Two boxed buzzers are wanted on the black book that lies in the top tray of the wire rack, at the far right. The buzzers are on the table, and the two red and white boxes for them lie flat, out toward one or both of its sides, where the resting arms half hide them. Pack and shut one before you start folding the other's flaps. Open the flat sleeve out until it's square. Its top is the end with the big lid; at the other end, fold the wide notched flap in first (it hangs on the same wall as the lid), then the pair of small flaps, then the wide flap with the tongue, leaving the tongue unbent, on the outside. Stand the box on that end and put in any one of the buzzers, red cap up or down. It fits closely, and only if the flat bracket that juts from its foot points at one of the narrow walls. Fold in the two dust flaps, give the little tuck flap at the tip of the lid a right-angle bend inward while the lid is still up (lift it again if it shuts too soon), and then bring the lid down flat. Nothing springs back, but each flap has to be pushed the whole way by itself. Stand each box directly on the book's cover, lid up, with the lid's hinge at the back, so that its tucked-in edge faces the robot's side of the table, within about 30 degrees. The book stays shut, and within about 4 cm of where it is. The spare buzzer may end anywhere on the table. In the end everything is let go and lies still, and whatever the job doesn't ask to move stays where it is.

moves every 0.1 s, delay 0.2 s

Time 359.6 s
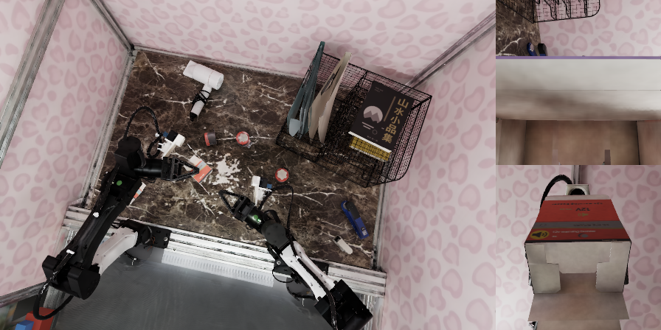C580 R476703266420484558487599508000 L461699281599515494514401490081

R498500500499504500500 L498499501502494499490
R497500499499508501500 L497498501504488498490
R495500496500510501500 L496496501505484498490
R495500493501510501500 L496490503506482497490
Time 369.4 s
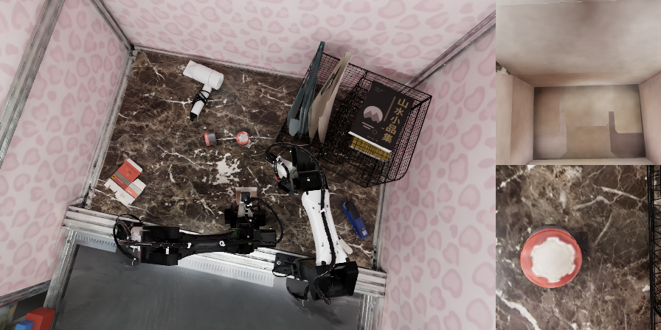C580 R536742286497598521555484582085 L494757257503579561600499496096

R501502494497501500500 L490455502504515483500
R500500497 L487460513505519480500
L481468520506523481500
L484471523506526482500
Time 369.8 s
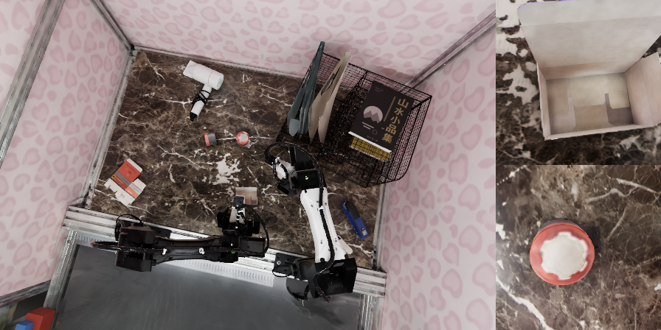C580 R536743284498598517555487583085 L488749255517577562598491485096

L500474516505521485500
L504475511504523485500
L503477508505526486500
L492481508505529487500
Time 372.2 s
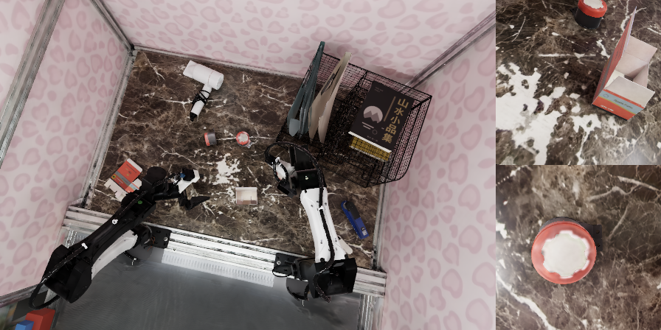C580 R536743284498598517555487582085 L459745274589545511526471408086

L510464497516514486500
L508468499514510488500
L507470501512508489500
L507471502511507490500
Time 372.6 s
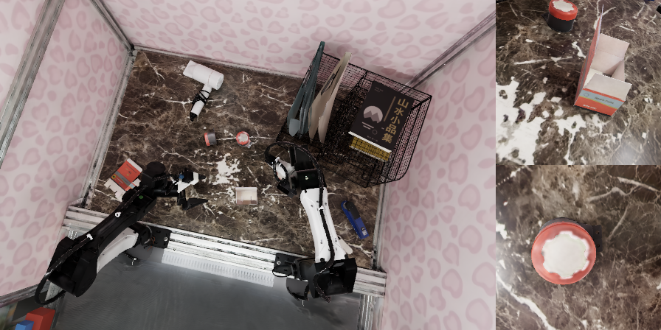C580 R536743284498598517555487582085 L460743272592540503514474405086

L506475502510506491500
L504481500508505493500
L502489499504503496500
L501495499
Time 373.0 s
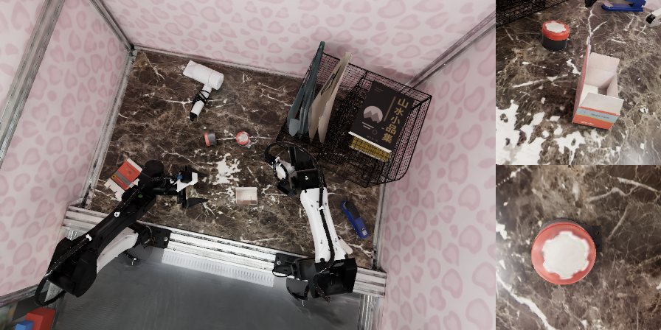C580 R536743284498598517555487582085 L462737273595532501508481402086

hold
hold
hold
hold
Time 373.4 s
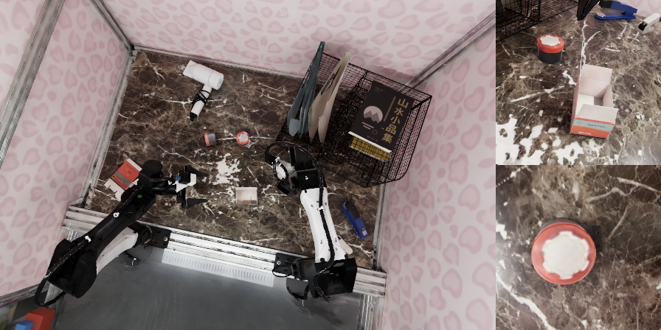C580 R536743284498598517555487582085 L462736273595531500506482402086

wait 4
L499502500
L499502500
R492512504496498499500
R484523508492496498500
R480532510490495498500
R485537506488497497500
R492534502489499497500
R497528501491500498500
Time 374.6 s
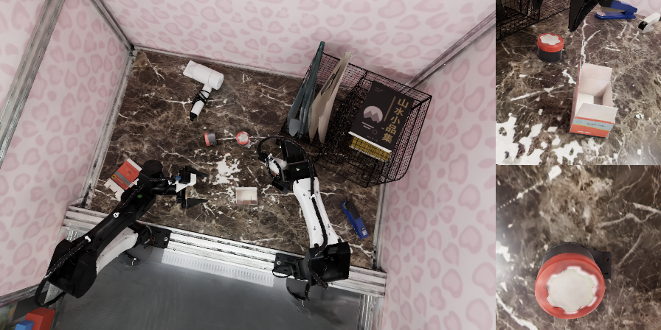C580 R529752288498600507550494586085 L462736273595531500506481402086

R500525499491501498500
R502517498494501498500
R502510498496501499500
R502505496498501499460
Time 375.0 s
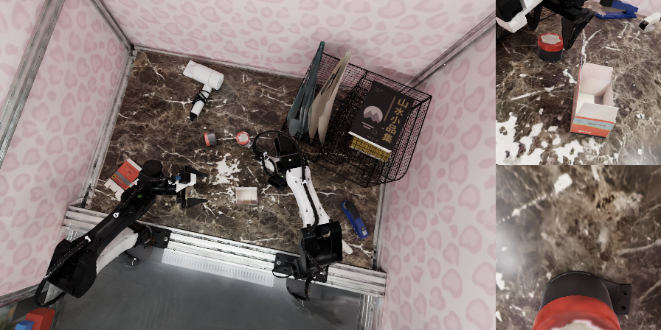C580 R529758289500600501550499587085 L462736273595532500507482402086

R502503496498501499460
R502503496498501499475
R502503496497501499492
R502503496498501499493
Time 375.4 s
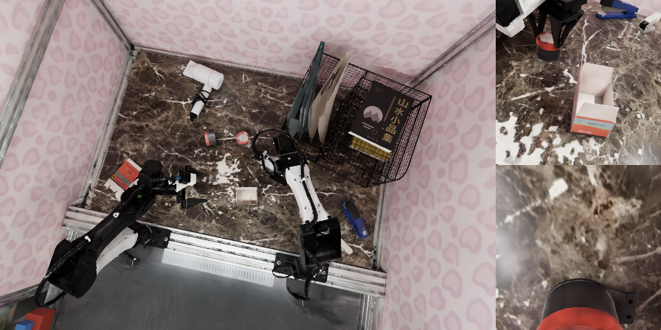C580 R529759289500600501550499587049 L462736273595532501507482402086

R502503496498501499493
R502480491496501499460
R502457485494501500490
R498448484499507504490
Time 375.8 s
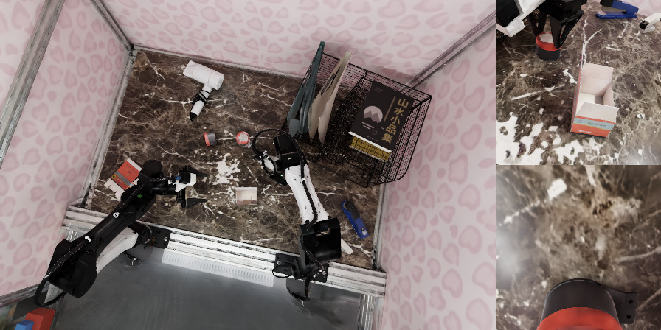C580 R529757288500600499551501586049 L462736273595532501507482402086

R494448483505513508490
R492459473507518510490
R491469470507521512490
R488480465505523512490
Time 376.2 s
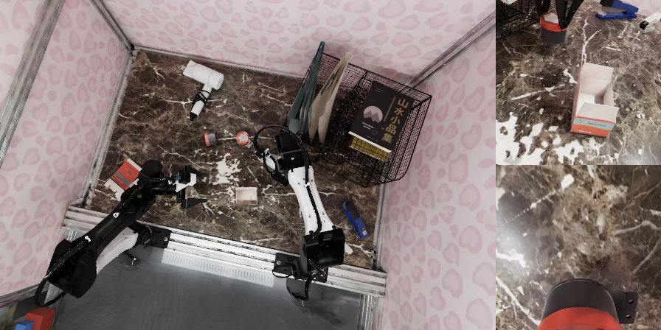C580 R528744286496600504558499581049 L462736273595532501507482402086

R485484467505524512490
R479483468505525511490
R474481469506526511490
R469482471505526510490
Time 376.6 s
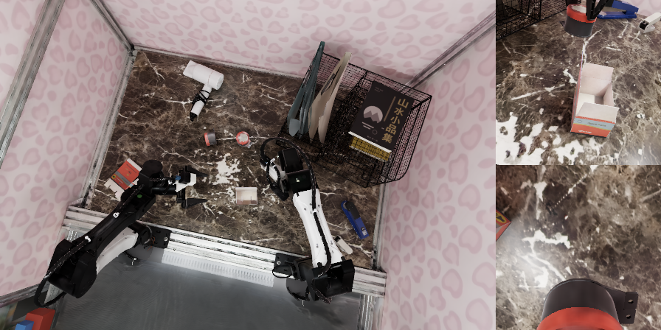C580 R524739272488599509576503564049 L462736273595532501507482402086

R467485472503527509490
R473488480502523507490
R474491485500525506490
R473493488498527504490
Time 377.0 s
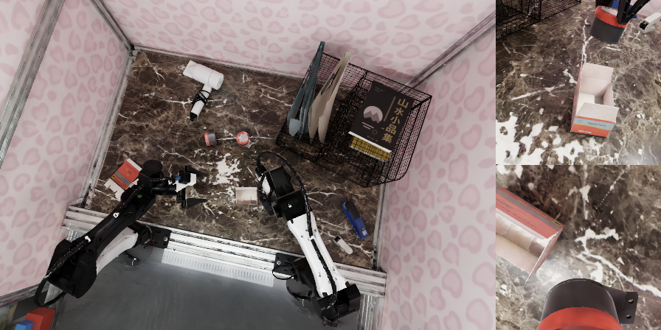C580 R513734263484598513587508548049 L462736273595532501507482402086

R470494494495528503490
R470494501493529502490
R473494513493528502490
R477496515494525502490
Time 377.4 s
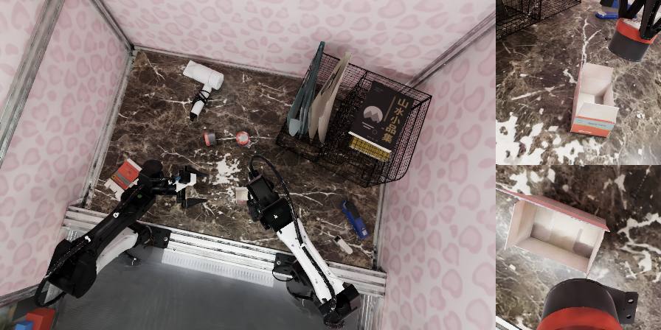C580 R502734260484598509596513526049 L462736273595532501507482402086

R482496513496521502490
R487495509498515501490
R492499506499510501490
R496503504500506501490
